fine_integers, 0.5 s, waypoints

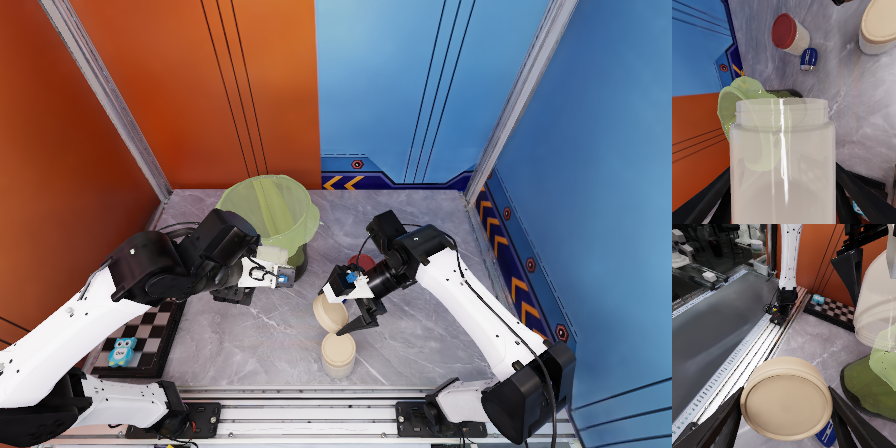R 149 -59 278, -30 79 -53, 90 41 11, 83. L 223 100 329, 58 -22 -79, -78 13 -61, 83. Camera -117 -61 868, 64 -1 -77, 0 -100 0
14927,-5924,27789,-11484,-19178,-7711,8273,22327,10028,32941,-16952,20877,-8038,8325

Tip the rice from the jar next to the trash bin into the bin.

14953,-5911,27768,-11477,-19184,-7711,7272,16655,7209,29926,-20536,20552,-11346,7300
